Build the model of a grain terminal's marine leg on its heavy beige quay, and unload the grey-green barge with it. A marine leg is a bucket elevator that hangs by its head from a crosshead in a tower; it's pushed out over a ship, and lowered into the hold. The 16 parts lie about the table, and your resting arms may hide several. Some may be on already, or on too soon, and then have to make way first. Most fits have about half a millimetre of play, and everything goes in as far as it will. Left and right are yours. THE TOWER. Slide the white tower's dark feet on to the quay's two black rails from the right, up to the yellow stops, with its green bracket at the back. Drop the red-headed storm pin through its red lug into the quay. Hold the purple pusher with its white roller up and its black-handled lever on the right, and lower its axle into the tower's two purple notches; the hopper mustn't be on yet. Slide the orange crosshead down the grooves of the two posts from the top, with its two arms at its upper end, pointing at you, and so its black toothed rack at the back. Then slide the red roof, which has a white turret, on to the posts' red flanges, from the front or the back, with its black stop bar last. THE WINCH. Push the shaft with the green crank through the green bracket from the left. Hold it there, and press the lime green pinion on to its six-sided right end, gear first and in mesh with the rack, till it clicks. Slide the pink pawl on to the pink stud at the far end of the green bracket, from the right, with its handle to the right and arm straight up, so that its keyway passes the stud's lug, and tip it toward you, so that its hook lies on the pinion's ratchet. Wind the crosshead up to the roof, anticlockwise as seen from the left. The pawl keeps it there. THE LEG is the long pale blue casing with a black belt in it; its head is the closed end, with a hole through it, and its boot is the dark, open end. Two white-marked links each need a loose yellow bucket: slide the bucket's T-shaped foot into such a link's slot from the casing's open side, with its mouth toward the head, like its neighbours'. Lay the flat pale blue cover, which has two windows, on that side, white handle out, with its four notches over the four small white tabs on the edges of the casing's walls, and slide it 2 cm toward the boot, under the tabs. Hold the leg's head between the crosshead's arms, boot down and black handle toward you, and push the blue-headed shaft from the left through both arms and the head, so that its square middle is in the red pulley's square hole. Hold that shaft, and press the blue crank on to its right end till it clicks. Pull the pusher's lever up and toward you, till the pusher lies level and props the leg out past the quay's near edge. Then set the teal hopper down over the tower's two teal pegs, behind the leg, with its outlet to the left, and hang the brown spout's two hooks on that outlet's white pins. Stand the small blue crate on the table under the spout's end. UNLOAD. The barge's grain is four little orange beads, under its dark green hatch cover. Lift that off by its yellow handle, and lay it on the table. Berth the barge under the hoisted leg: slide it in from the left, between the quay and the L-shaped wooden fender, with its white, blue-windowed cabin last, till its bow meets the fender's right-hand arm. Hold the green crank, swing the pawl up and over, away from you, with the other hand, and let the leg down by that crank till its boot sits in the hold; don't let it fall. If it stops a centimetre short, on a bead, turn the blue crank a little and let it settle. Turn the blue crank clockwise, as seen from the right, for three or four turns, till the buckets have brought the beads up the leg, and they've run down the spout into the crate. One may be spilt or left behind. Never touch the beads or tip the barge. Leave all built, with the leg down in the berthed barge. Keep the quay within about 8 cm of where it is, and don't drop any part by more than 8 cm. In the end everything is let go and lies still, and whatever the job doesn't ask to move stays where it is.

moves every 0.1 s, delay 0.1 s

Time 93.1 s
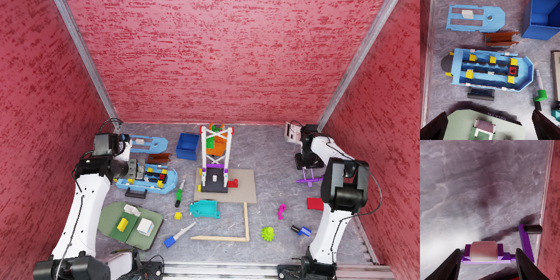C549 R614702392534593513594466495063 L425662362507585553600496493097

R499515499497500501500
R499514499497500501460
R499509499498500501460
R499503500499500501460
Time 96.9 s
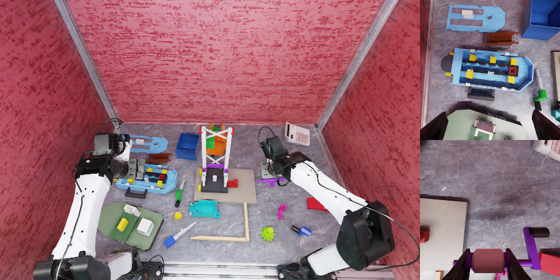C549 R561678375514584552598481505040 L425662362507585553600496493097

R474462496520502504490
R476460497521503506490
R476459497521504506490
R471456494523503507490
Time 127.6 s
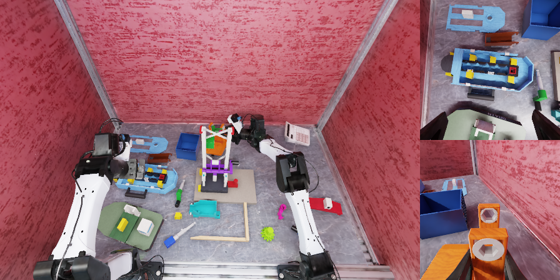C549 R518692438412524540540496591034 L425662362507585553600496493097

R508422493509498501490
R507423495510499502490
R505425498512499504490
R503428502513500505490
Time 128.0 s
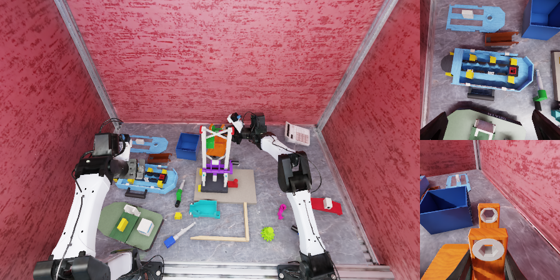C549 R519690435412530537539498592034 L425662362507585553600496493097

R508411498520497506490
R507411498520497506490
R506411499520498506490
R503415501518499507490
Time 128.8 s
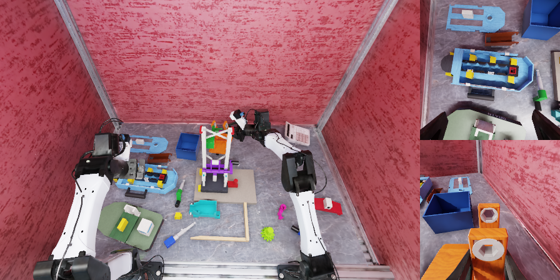C549 R522682434411528537536491593034 L425662362507585553600496493097

R504427498518498506490
R508421494521497505490
R514408489526495504490
R514411490525495503490
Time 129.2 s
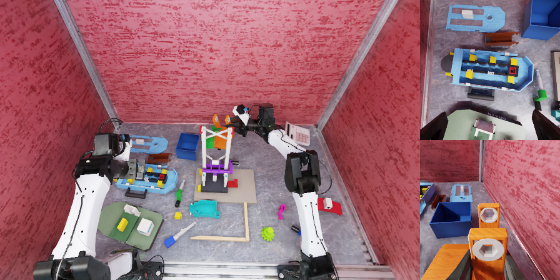C549 R523673433410524537534484593034 L425662362507585553600496493097

R511416492523497504490
R512408488526496503490
R506422489522496503490
R510408485526494503490
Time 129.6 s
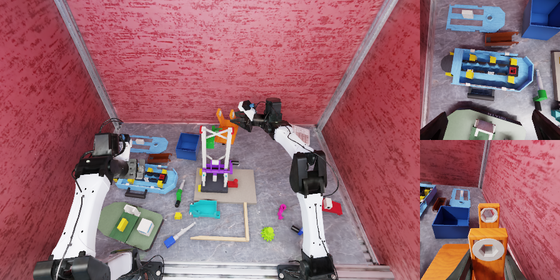C549 R528663431409520537531473591034 L425662362507585553600496493097

R510415488523496503490
R508422490521497503490
R512409485525496503490
R508418486522496503490
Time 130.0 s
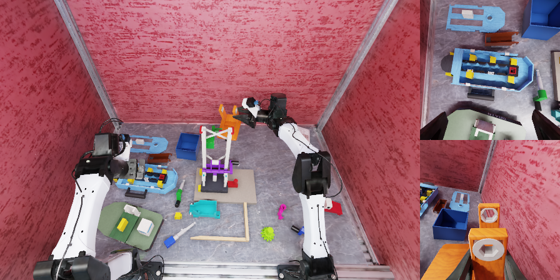C549 R530654429408516535527463589034 L425662362507585553600496493097

R506424487520497503490
R505413478524497502490
R503422479522497502490
R502427481520498502490
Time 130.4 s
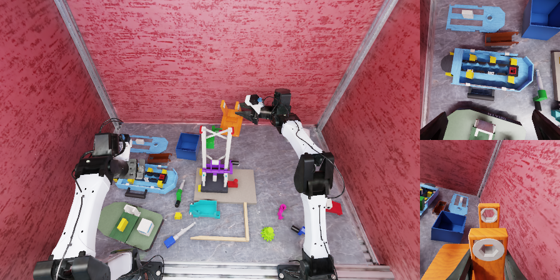C549 R532648428407514533524456586034 L425662362507585553600496493097

R503416475524496502490
R503426479521497502490
R503432481519498502490
R497421469524497502490
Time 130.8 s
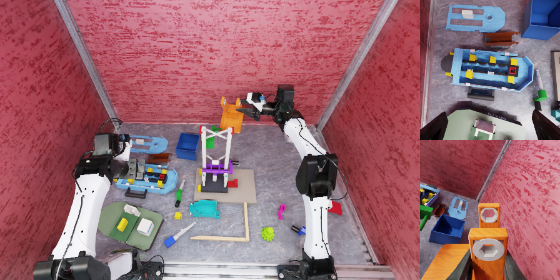C549 R532640424406511531521447582034 L425662362507585553600496493097

R497427471522498502490
R498433474519498502490
R493426466524497501490
R486421455528495500490
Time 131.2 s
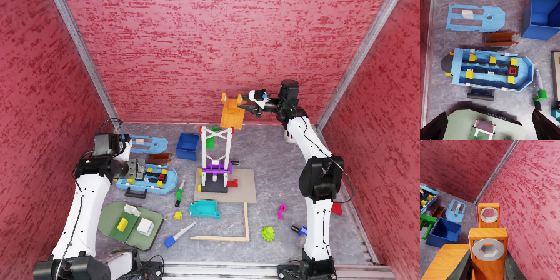C549 R532632421405509531519440578034 L425662362507585553600496493097

R486429459525496500490
R490436466521497501490
R490433462523497501490
R487431455525496500490
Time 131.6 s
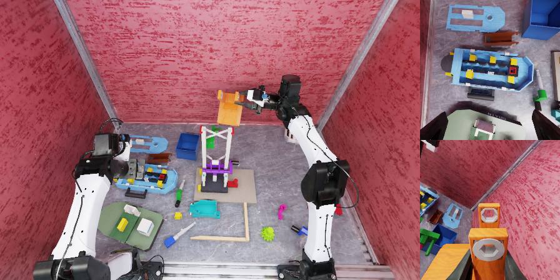C549 R527622412404507526514428568034 L425662362507585553600496493097

R490437461522498500490
R486426451526496500490
R491436461522498501490
R490429456526498501490
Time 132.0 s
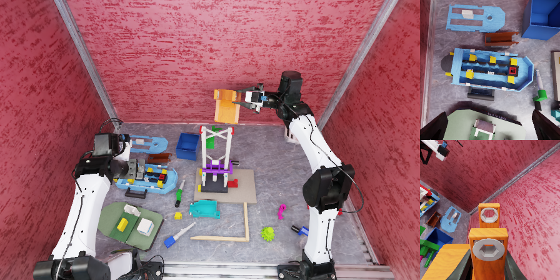C549 R523614404403506522508420559034 L425662362507585553600496493097

R494437464522499501490
R491426455527498501490
R495433462523499502490
R492428452526499501490
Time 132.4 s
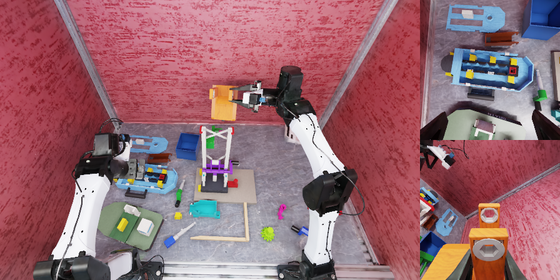C549 R519607397402506518504413549034 L425662362507585553600496493097

R496439460522500502490
R493433452525499502490
R495443445526498502490
R497450439528497503490
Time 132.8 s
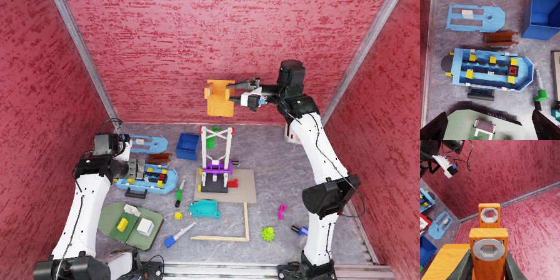C549 R515599388401506515500407537034 L425662362507585553600496493097

R500458441526497503490
R503467445526497504490
R503475450526496506490
R503486450524496506490
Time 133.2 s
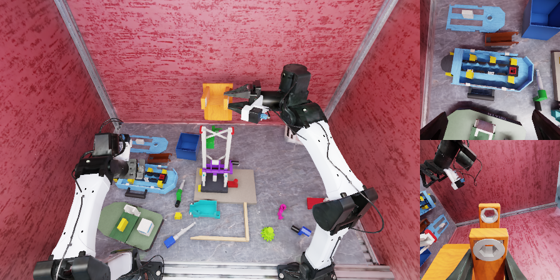C549 R514597374401506510496403524034 L425662362507585553600496493097

R503483455523496506490
R503475459524496507490
R504470463523496508490
R503473463520496507490
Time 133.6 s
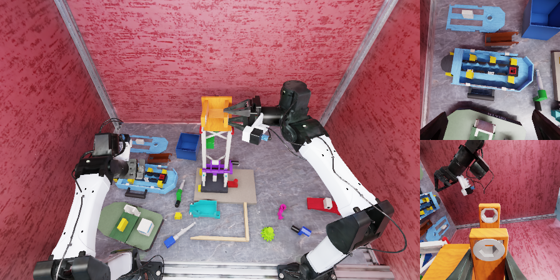C549 R514604364400506506495401515034 L425662362507585553600496493097

R504477476518497507490
R504479488516498506490
R504478494515499506490
R504478498513500506490
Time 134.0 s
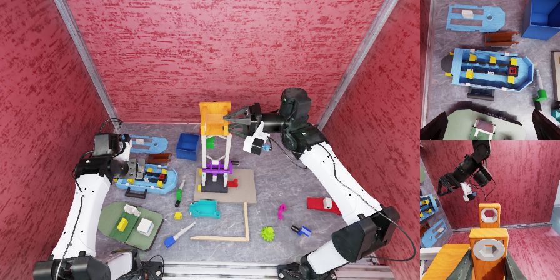C549 R513606360400504502496400508034 L425662362507585553600496493097

R504480502511501505490
R504483505510501505490
R504484507509502505490
R503485507509502505490
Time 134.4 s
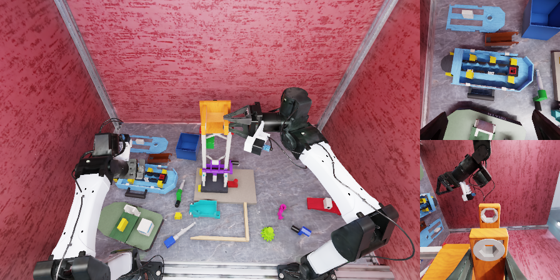C549 R514606361400503501497400505034 L425662362507585553600496493097

R503484506508502504490
R503486508508502504490
R502485507507502504490
R502485506507503504490
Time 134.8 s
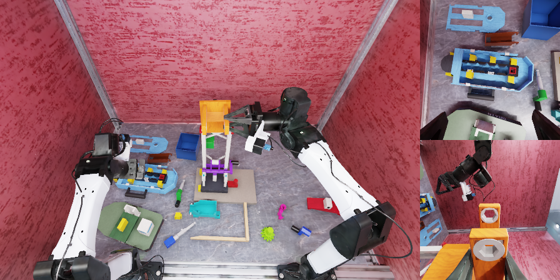C549 R514606362400503499497400503034 L425662362507585553600496493097

R501484506507504504490
R501484507507505504490
R501484506507505504490
R501484506507505504490
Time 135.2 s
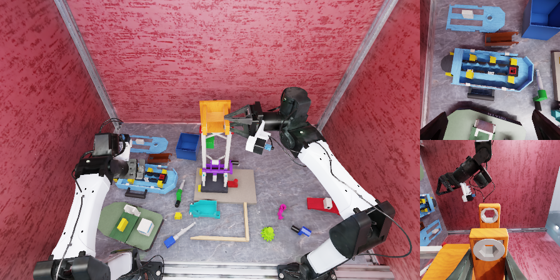C549 R514606362400502498498400503034 L425662362507585553600496493097

R501484506507504503490
R501485505507504503490
R501485505508504503490
R501486504508504503490
